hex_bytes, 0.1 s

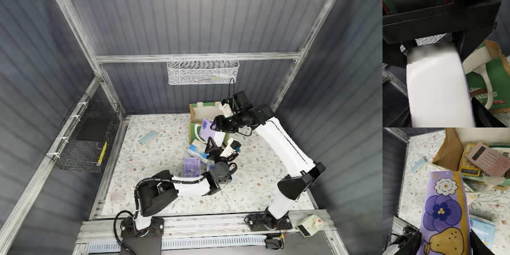R 114 582 461, -49 79 36, 87 45 20, 47. L 107 621 413, -13 -7 99, 79 59 15, 63. Camera 903, -1 78 62, 100 1 0

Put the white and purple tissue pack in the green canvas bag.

7FA80C8058007FC7F99FC7FE8027F8800800800014
